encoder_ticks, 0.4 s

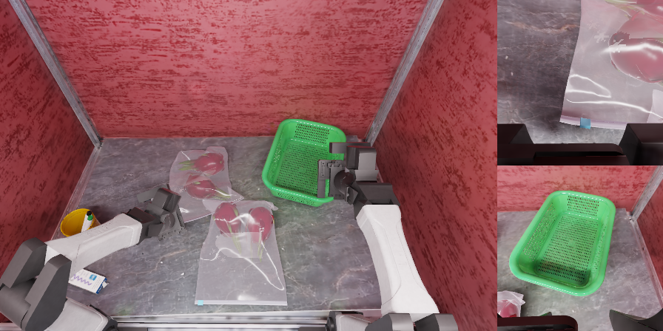R joints 0 73 73 -42 0 -1, 340 -311 225, 75 -1 -67, 0 -100 1, 74. L joints -28 88 49 -21 -16 -44, 305 161 40, 56 0 -83, 29 -94 19, 37. Camera -119 -61 886, 64 -1 -77, 0 -100 1
2042,2876,2876,1574,2051,2037,74,1731,3047,2607,1812,1871,1544,37

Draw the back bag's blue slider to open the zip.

2042,2876,2876,1574,2051,2037,74,1753,3089,2635,1854,1895,1573,37
